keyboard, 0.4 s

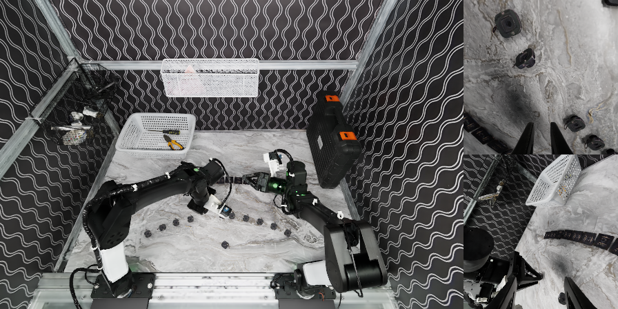R 61 696 450, -87 23 43, 43 79 44, 50. L -103 803 382, 7 100 5, -46 7 -88, 18. Camera 879, 0 78 63, 100 0 0

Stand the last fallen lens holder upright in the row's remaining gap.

R> d2 f1 w1 L> d1 f4 w1 e1 j1 x1
